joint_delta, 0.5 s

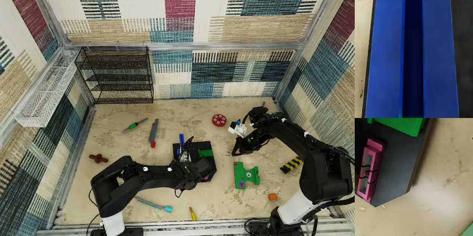R joints 8 92 70 -63 -30 -11, 284 -185 125, -1 50 -87, 32 -82 -48, 0. L joints -62 100 56 -25 -38 -57, 261 35 58, 67 5 -74, 4 -100 -2, 23. Camera -147 70 872, 65 -2 -76, -4 -100 -1

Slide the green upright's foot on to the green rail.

R476367448434699640500 L500485500499492499499
